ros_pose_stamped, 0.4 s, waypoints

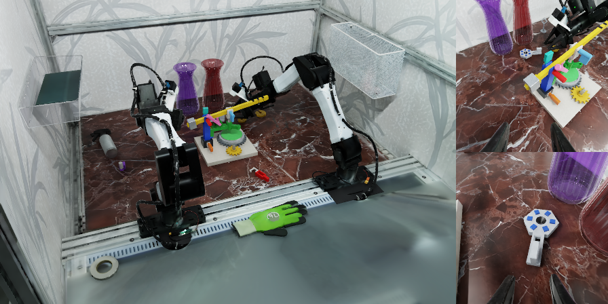R 495 -63 40, 28 83 -48, 95 -32 0, 35. L 250 220 218, 70 -54 -47, -61 -79 0, 41. Camera -805 397 861, 76 -26 -60, -32 -95 0
right_pose: {position: {x: 0.4950, y: -0.0627, z: 0.0400}, orientation: {x: -0.700, y: -0.502, z: -0.412, w: 0.296}}
right_gripper: {position: 0.0350}
left_pose: {position: {x: 0.2497, y: 0.2202, z: 0.2176}, orientation: {x: 0.812, y: -0.275, z: 0.487, w: 0.165}}
left_gripper: {position: 0.0413}

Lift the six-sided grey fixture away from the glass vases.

right_pose: {position: {x: 0.5034, y: -0.0424, z: 0.0353}, orientation: {x: -0.701, y: -0.500, z: -0.415, w: 0.294}}
right_gripper: {position: 0.0363}
left_pose: {position: {x: 0.2498, y: 0.2204, z: 0.2176}, orientation: {x: 0.813, y: -0.274, z: 0.487, w: 0.165}}
left_gripper: {position: 0.0422}
